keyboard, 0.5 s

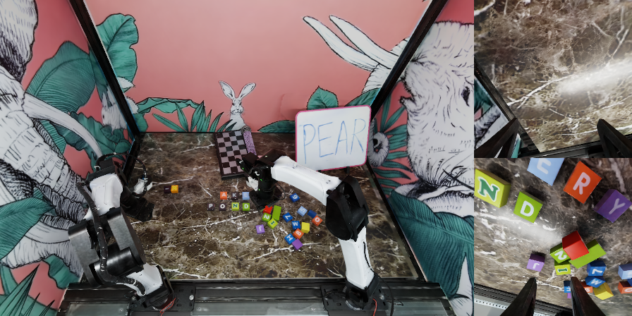R 113 780 407, 2 100 -9, 86 3 51, 39. L -340 763 369, 3 100 8, 94 0 -34, 92. Camera 863, 1 77 64, 100 -2 0

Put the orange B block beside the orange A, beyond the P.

R> d69 r1 s40 k1 q47 j9 x1
